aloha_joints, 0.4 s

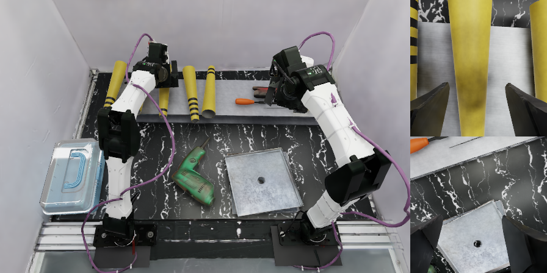R joints 19 95 102 -69 20 33, 363 -219 246, 54 -19 -82, -32 -95 0, 72. L joints -13 131 120 -38 -9 -10, 564 202 125, 67 0 -74, 4 -100 3, 69. Camera -174 33 940, 51 1 -86, 0 -100 -1
[-0.220, 2.282, 2.093, -0.670, -0.150, -0.183, 0.76, 0.330, 1.661, 1.772, -1.199, 0.343, 0.582, 0.79]

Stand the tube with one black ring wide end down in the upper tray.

[-0.211, 2.338, 2.072, -0.640, -0.159, -0.168, 0.74, 0.330, 1.661, 1.772, -1.199, 0.343, 0.582, 0.79]
